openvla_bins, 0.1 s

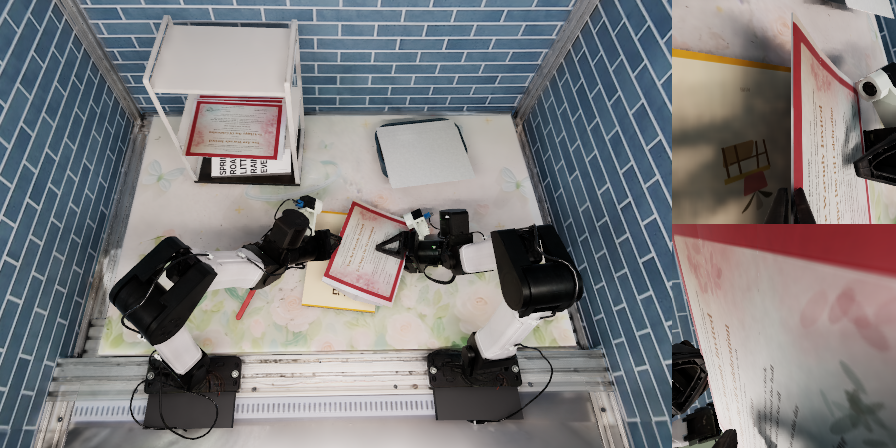R 120 71 1003, -90 3 44, 40 49 78, 52. L 2 41 981, 70 -13 70, 69 -10 -71, 4. Camera 963, 2 -46 -89

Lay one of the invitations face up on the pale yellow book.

128 128 128 128 128 128 142 125 129 129 123 138 118 0
